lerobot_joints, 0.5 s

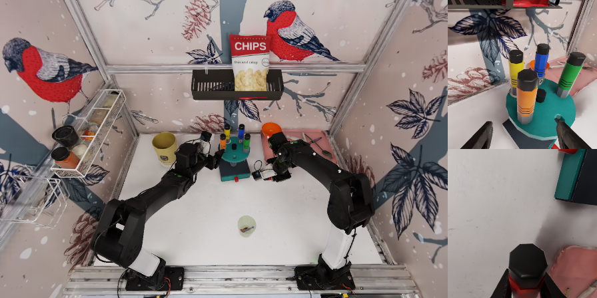R joints 22 107 88 -59 -2 -88, 373 -159 107, 17 10 -98, 93 31 20, 26. L joints -23 87 53 20 11 2, 429 93 235, 81 -53 -25, -55 -84 1, 64. Camera -131 57 885, 65 0 -76, 0 -100 0
{"right_j1.pos": 21.6, "right_j2.pos": 107.0, "right_j3.pos": 88.0, "right_j4.pos": -58.9, "right_j5.pos": -2.2, "right_j6.pos": -88.3, "right_grip.pos": 31, "left_j1.pos": -22.6, "left_j2.pos": 87.1, "left_j3.pos": 53.1, "left_j4.pos": 20.5, "left_j5.pos": 11.3, "left_j6.pos": 1.9, "left_grip.pos": 77}

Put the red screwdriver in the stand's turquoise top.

{"right_j1.pos": 21.1, "right_j2.pos": 99.1, "right_j3.pos": 87.2, "right_j4.pos": -54.3, "right_j5.pos": -12.7, "right_j6.pos": -74.0, "right_grip.pos": 0, "left_j1.pos": -13.5, "left_j2.pos": 68.9, "left_j3.pos": 44.3, "left_j4.pos": 9.4, "left_j5.pos": 20.3, "left_j6.pos": 5.1, "left_grip.pos": 79}
